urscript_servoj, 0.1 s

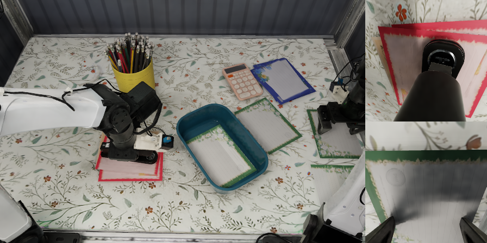R joints -26 116 77 -51 0 -25, 329 -458 14, -1 0 -100, 0 -100 0, 85. L joints -44 97 57 -43 -12 49, 245 119 44, 22 7 -97, -98 4 -22, 30. Camera -129 -41 704, 57 3 -82, 2 -100 -2
servoj([-0.4500, 2.0307, 1.3413, -0.8818, 0.0069, -0.4344]) # right
rq_move(13) # right
servoj([-0.7600, 1.6843, 0.9928, -0.7588, -0.2061, 0.8518]) # left
rq_move(169) # left

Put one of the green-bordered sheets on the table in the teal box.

servoj([-0.4512, 2.0363, 1.3361, -0.8878, 0.0075, -0.4327]) # right
rq_move(12) # right
servoj([-0.7670, 1.7225, 0.9718, -0.7160, -0.2258, 0.8375]) # left
rq_move(179) # left
